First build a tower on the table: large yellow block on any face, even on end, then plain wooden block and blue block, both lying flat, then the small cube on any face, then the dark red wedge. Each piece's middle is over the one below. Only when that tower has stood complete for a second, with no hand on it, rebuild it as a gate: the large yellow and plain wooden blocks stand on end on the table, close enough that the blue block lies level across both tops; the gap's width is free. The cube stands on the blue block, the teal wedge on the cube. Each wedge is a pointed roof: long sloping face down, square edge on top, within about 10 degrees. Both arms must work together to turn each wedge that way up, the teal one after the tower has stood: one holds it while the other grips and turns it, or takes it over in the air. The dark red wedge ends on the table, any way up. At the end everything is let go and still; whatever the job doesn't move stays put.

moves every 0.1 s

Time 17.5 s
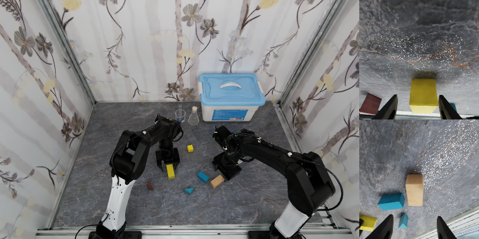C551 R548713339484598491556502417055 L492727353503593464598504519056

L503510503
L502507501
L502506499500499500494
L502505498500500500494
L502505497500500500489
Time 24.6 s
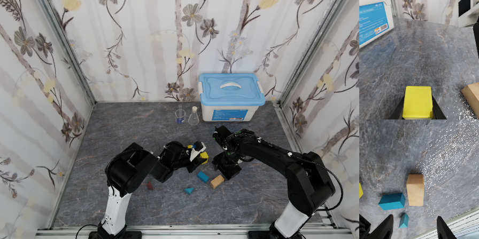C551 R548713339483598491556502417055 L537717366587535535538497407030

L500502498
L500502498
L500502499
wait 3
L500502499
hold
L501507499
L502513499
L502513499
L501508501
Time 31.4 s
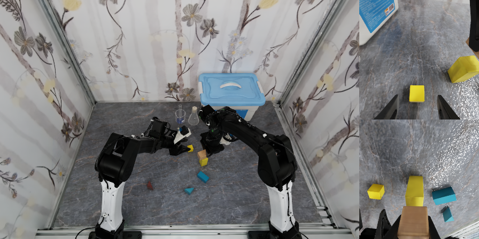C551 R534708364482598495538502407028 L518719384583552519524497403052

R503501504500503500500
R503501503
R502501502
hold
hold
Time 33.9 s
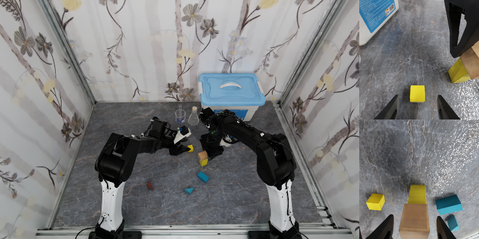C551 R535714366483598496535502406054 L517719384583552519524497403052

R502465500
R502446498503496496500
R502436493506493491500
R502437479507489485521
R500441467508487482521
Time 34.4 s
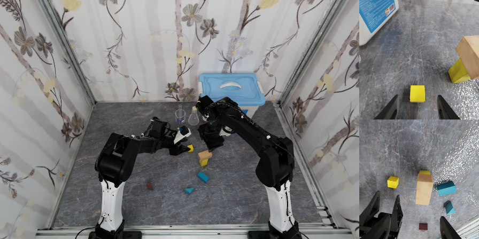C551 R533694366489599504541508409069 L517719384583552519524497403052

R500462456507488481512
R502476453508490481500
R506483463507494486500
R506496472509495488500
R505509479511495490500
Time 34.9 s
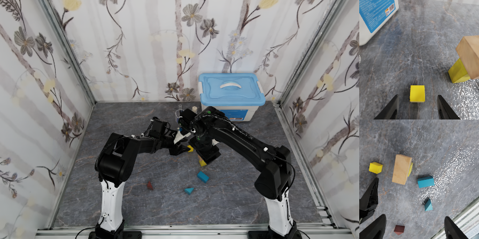C551 R530691350510599508557501418075 L517719384583552519524497403052

R504514484511496491500
R498519491513494493500
R495522499515493494500
R497524501516493494500
R496524503516493495500
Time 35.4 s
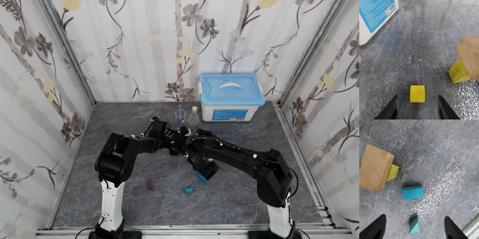C551 R532706343525595517565496424075 L517719384583552519524497403052

R494520506515494496500
R494516507514495497500
R495513508512496498500
R497511506510497498500
R499511506508497497500
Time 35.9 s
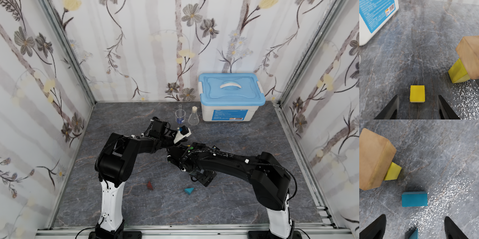C551 R531713343528591529571501429075 L517719384583552519524497403052

R500511506507498497500
R501511505506498497500
R501510504505498497500
R501508504504498497500
R500508504504498497500
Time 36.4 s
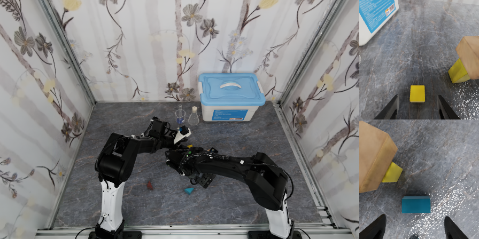C551 R531717345530589533572501431075 L517719384583552519524497403052

R501509503504497497500
R502506502504498497500
R502503501503498498500
R501500502503499499500
R501500502
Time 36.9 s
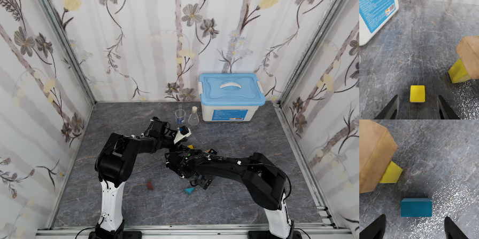C551 R531719345531588535573502431075 L517719384583552519524497403052

R501499501
hold
hold
hold
hold
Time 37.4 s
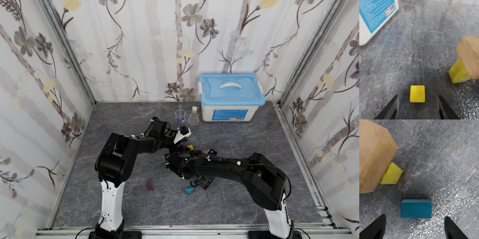C551 R531719345532587537573502432075 L517719384583552519524497403052

hold
hold
hold
R502512502
R503524503
R504528504
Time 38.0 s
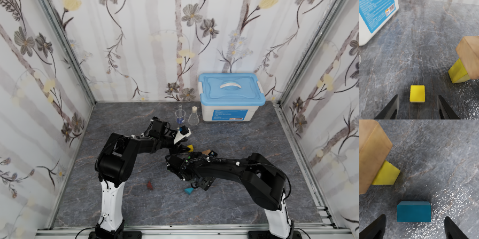C551 R532723345533587537573502432075 L518719384583552519524497403052

R502527507
R500519507
R499512507
R500507506500500501494
R501505505499500500494
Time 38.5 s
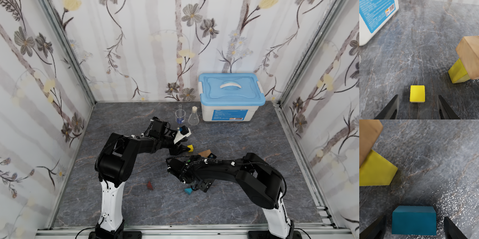C551 R532728345531587538574503433071 L518719384583552519524497403052

R502505503499500499489
R503504503499500499489
R503504502499500499489
R503504502499500499489
R503504502499500499489
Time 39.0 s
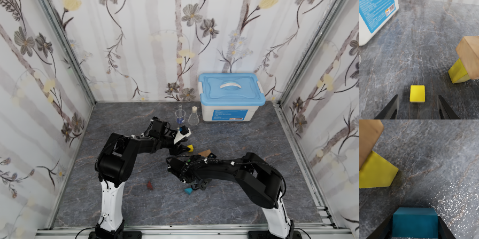C551 R532728346531587538574503433052 L518719384583552519524497403052

R502503501499500499489
R501502500499500499489
R501502500499500500494
R501502500499501500494
R501484500499499500494
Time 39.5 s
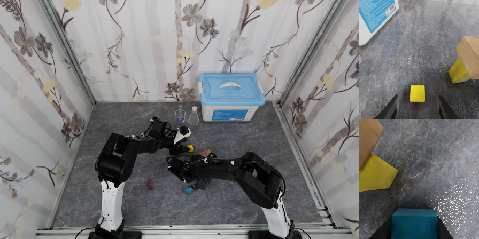C551 R532728346531587538574502433050 L518719384583552519524497403052

R500467499499498500504
R500456501499490500500
R496448503500482502500
R496445505501476503500
R497446505501473503500
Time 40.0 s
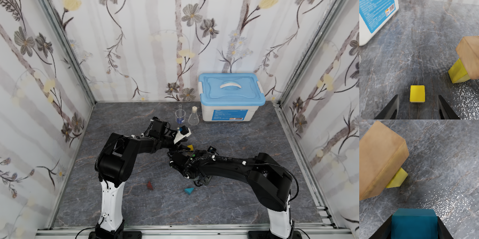C551 R533717348526587541584500445050 L518719384583552519524497403052

R499452505501471501500
R498455507501470501500
R495456510501469503500
R494456513501469504500
R493461518501469505500
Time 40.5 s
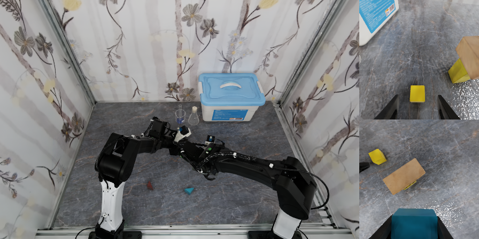C551 R535704352514588546597497476050 L518719384583552519524497403052

R492467522501468505500
R492476526501468505500
R490481526502469505500
R487483520502474506500
R484483517503476508500
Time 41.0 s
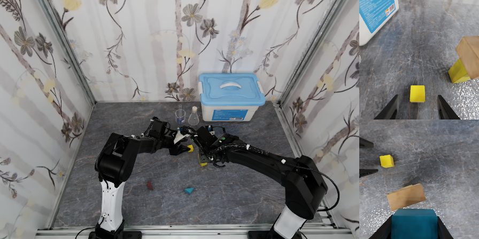C551 R538702361502590544600495506050 L518719384583552519524497403052

R483484515504478509500
R484485514504481509500
R485485512504483508500
R484485509504485508500
R484488506504487508500
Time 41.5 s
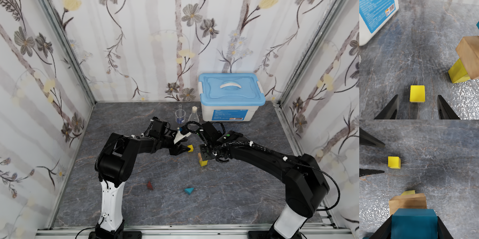C551 R537703365493590543597496524050 L518719384583552519524497403052

R484491505504488508500
R485493504504489508500
R485489505504491508500
R486486505505494509500
R486484504505496508500
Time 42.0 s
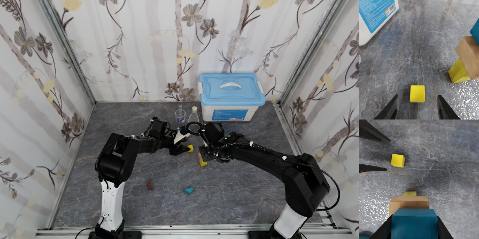C551 R537706366489590542595497532050 L518719384583552519524497403052

R487485503504497508500
R488484502504497508500
R488484502504498508500
R489485502504498507500
R492485502503499506500
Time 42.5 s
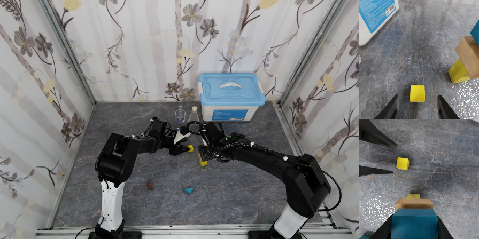C551 R535704367484589543594500534050 L518719384583552519524497403052

R495489502503499504500
R497494501
R498498500
hold
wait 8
R502507499
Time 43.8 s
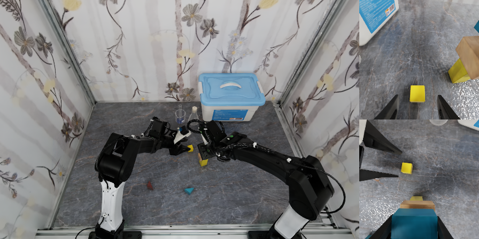C551 R533702367481587545594502535050 L518719384583552519524497403052

R502514498
R502514498
R500510500
R498503503
R498501503
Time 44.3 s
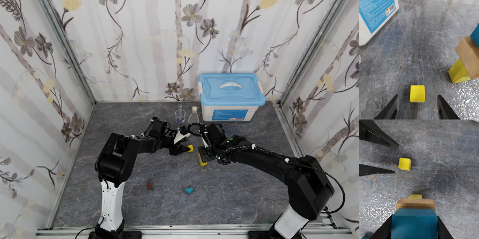C551 R534705366482588544594502535050 L518719384583552519524497403052

R499501503 L506512502
R499502502 L513524504
R499502501 L514530505
R499502501 L514537505
R500502501500500500526 L508532504497498501500
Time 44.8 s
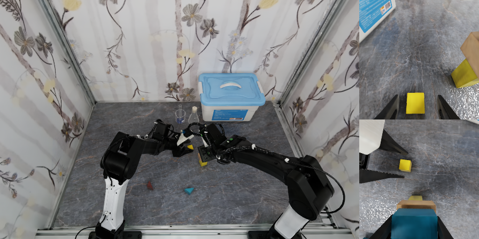C551 R534705366481587545594502535054 L521724384584551519523498403052

R500502501500500500526 L505522506
R500502500499500500518 L502514506499498500494
R501503500 L502512505499498500494
R501503499 L501514502499499501489
R500503499 L500515501498499501489
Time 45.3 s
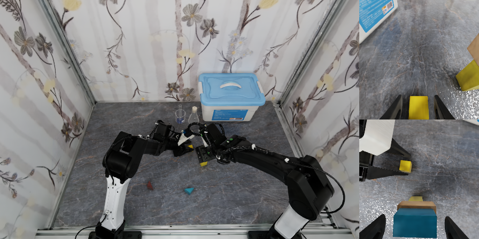C551 R534705367481587545594502535075 L522725385584550520524499403040

R499503499 L500516500497499501489
R500503499 L500514500497499501489
R500502499 L500509500499499501489
R500502499 L501502501500500500489
R499502499 L501498501501500500489
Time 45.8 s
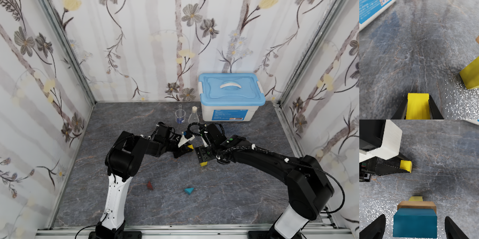C551 R534705367481587545594502535075 L522729385583552520525497403025

R499502499 L500499501500500500489
L500500500500500500494
L500500500500500500494
R502484497 L500500499500500500494
R503469494 L500500499500500500504
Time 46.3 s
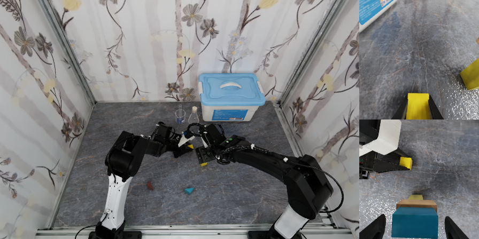C551 R534706366482589543594502535075 L522729386583551520525498403025

R502463494
R502451493503500502500
R504445491503501502500
R505441488503501501500
R504454490
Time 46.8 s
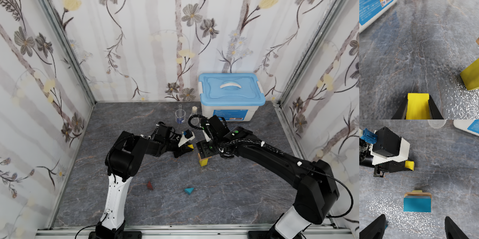C551 R534691364481588543593503535075 L522728386583551520525498403025

R504460483
R505464476
R499474467
R494482462503502501500
R494493462503503501500
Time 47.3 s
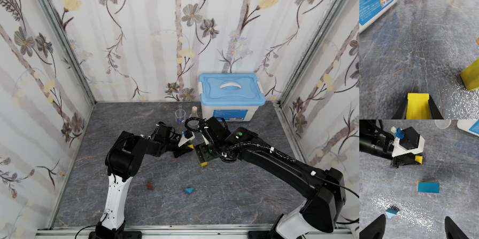C551 R531683353480588542592503538075 L523728386583551520525498403025

R491506466502504501494 L499490499
R486512471503505500494 L499480499
R480513475504505501489 L499471499
R484506486505505503489 L500469500
R481508491508505504489 L501459501
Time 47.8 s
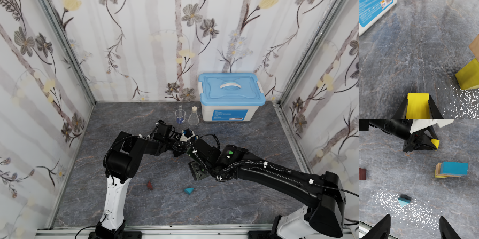C551 R523689340480589541592502540060 L522725385583552520525497403025

R477513491510504505489 L502454500501498499500
R470517488511503505489 L502448498
R474511492509502505492 L502454500
R472509496510503506500 L502454499502498499500
R470509497512504507500 L501455498501497500500
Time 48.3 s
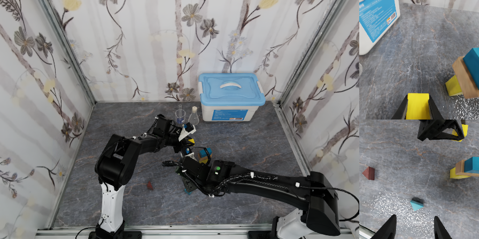C551 R513696334477585547591502541047 L523712384583552521527497404025

R466514493513503506500 L501451496500496500500
R473511494510502505500 L502456497501497500500
R473509498511503506500 L502455496502497499500
R470507499512503507500 L502457492501497500500
R464511497513502508500 L503454487500497500500
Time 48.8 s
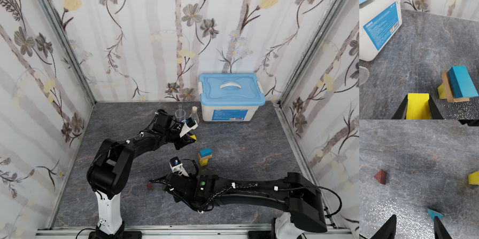C551 R501703330473579554590501544047 L524700381582552524530496405025

R471509496510502506500 L502460490
R469506501511502507500 L503467487502497499500
R466504505512503508500 L504476483501496500500
R457506504513502509500 L504481476500496500500
R464500503511501509500 L503484480
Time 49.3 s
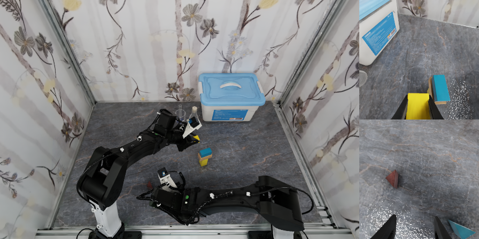C551 R489712327470574560589498546047 L527692374582552525531497405025

R464495507511501509500 L502488480501497500500
R466491512511501509500 L502491481502496500500
R464493513511501509500 L502493479502496499500
R469496511510501507500 L504489482503497498500
R475495509509501506500 L504485489504497498500
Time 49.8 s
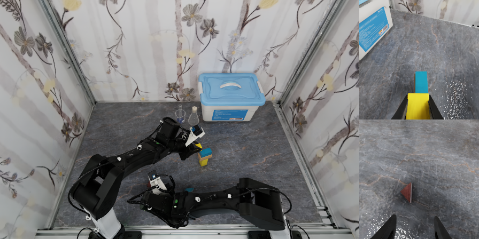C551 R479716330465568565588500547047 L528694364580554525533495406025

R481491507507501505500 L502485496504497498500
R485492507507501505500 L501488500504497498500
R488494507507501505500 L501492502503498498500
R489497507507501504500 L501495502503498498500
R490499507506501504500 L502496502503498498500
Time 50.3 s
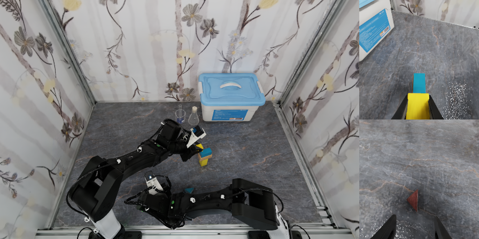C551 R475717332463564567588501548047 L529693364580553528535496406025

R492499507506501503500 L503499501502499498500
R492499507506501503500 L503500502
R493499507506501503500 L502500502
R495497507505502503500 L502501502
R497496506505502503500 L501502502
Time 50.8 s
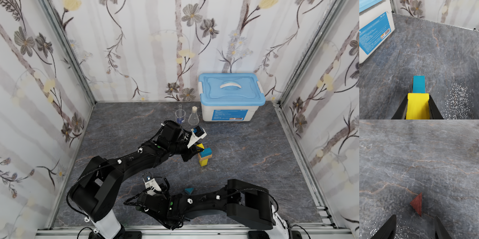C551 R473718332461562568587501549047 L530693364581551529535497407025

R499494506504502502500 L500503501
R499495506504502502500 L500503501
R501496505504503501500 L500502502
R501496505504503501500 L500502501
R501497504503502501500
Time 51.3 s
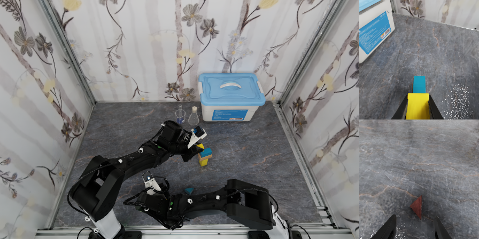C551 R472717333461560570588501548047 L530693364581551529536497407025

R500499503
hold
hold
R501502500
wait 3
L507501502
L513502504
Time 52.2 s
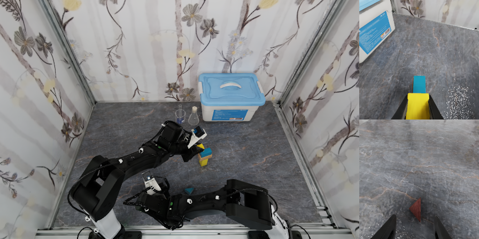C551 R472717334461559571588501548047 L530694364581551529536497407025

L519502507
L523497510
L517496511503499498500
L511499509504499498500
L504501508503498498500
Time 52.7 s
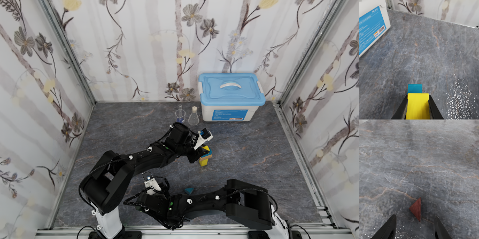C551 R472717334461559571588501548047 L536698365580553528535496406025

L502501506503499499500
R497513504 L501500505
R493527508 L500501503
R491532510 L500502503
R491528510 L500502502
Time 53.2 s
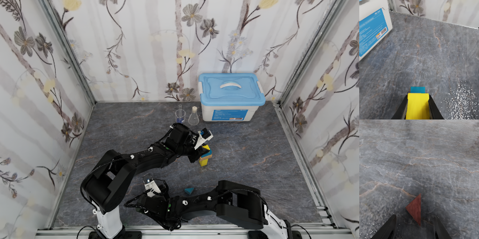C551 R472727335464561571588497548047 L537699366580552530536498407025

R490511509500500503500 L500502502
R487498507500500506500 L499502502
R488495504500499505500 L499502501500500500527
R490495503499499504500 L499502501500500500527
R491495502499499503500 L500502501500500500518
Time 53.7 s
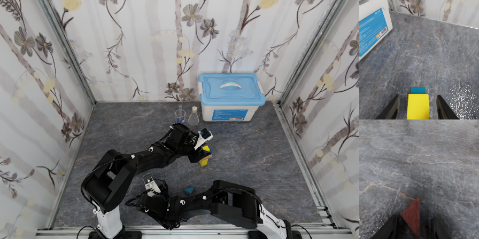C551 R472729337463560571588498547047 L537699366580552530536498407051

R492495502
R492495502
R492495501
R493495501499499502494
R495497500500500502494
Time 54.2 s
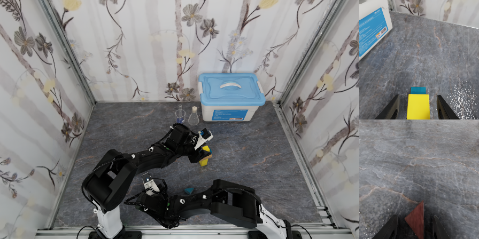C551 R470728337461559571588500548043 L537699366580552530536498407051

R498499500500500501489
R500500500500500500489
R500500500500500500489
R500500500500500500489
R500500500500500500489
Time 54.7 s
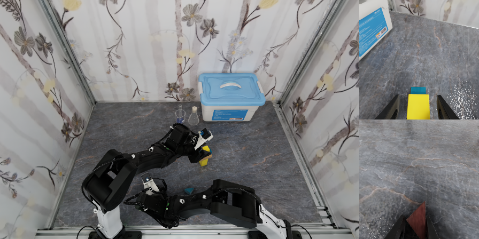C551 R469728337461559571588500548024 L537699366580552530536498407051

R500500500500500500489
R500500500500500500489
R500500500500500500490
R500500500500500500494
R500500500500500500494
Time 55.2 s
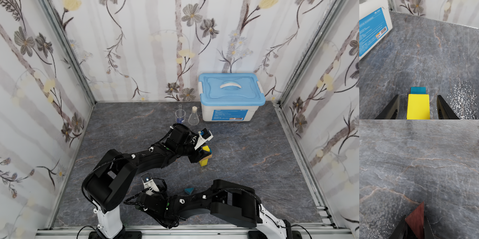C551 R469728337461559571588500548019 L537699366580552530536498407051

R500500500500500500494 L494486497
R500500500500500500504 L487473495
L487469493
L480457496504499497500
L477452498507497496500
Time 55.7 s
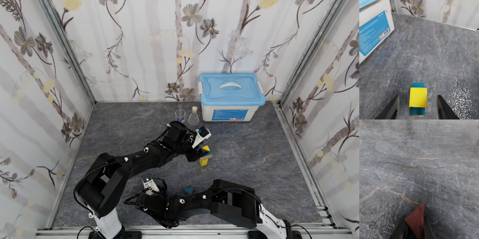C551 R469728337461559571588500548019 L534693365580551531537498407051

L474453499508497496500
L469457500510496496500
L465462502511495497500
L463465503511495497500
L461469505512495497500
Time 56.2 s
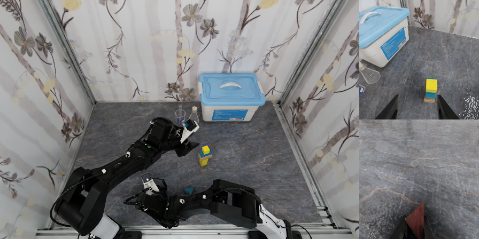C551 R469728337461559571588500548019 L521680368580543543545506411051

L459472506513495498500
L457476506514496498500
R500489500 L457478507515496498500
R500478500 L457479507516497498500
R500468500 L458480506517497499500
